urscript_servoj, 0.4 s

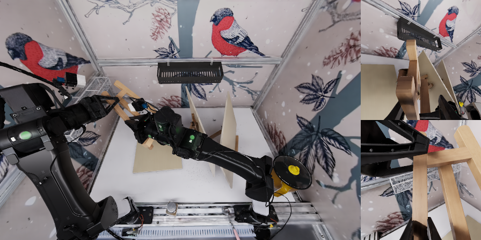R joints 67 116 124 -12 3 7, 255 248 428, 44 89 -6, 88 -45 -13, 18. L joints 29 78 121 -75 60 -9, 281 293 499, 79 -54 -28, -30 -74 60, 44. Camera -50 62 797, 64 0 -77, -1 -100 -1
servoj([1.1662, 2.0233, 2.1567, -0.2072, 0.0596, 0.1153]) # right
rq_move(206) # right
servoj([0.5137, 1.3615, 2.1160, -1.3166, 1.0499, -0.1587]) # left
rq_move(135) # left

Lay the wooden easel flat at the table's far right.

servoj([1.1594, 2.0175, 2.1577, -0.1869, 0.0532, 0.1093]) # right
rq_move(255) # right
servoj([0.5090, 1.3690, 2.1323, -1.3348, 1.0282, -0.1654]) # left
